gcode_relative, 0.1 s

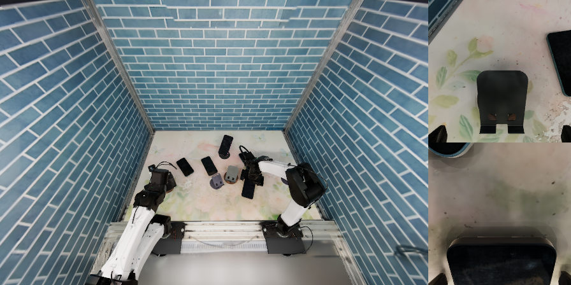R 268 -187 16, 3 -2 -100, -34 -94 1, 90. L 208 335 150, 62 28 -74, 45 -89 3, 93. Camera -115 51 871, 64 -1 -77, -1 -100 0

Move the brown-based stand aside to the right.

T1 G91 G1 X-2.7 Y-0.6 Z9.0 A0.0 B0.3 C0.1 S90.8
T2 G91 G1 X0.0 Y0.0 Z0.0 A0.0 B0.0 C0.0 S93.2
